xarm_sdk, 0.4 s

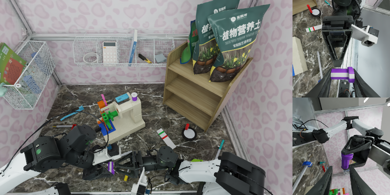R 84 55 225, -14 99 9, 17 -7 98, 40. L 74 82 243, -3 -61 -79, -98 -14 14, 43. Camera -122 -55 879, 64 0 -77, -1 -100 -1
right.set_servo_cartesian([83.7, 54.8, 225.3, 84.6, -9.0, -171.1])
right.set_gripper_position(364)
left.set_servo_cartesian([74.0, 82.4, 243.3, 169.6, -36.6, -75.8])
left.set_gripper_position(388)

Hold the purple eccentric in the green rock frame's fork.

right.set_servo_cartesian([82.7, 71.0, 239.1, 83.1, -7.8, -171.3])
right.set_gripper_position(357)
left.set_servo_cartesian([74.0, 82.3, 243.2, 169.6, -36.6, -75.8])
left.set_gripper_position(0)
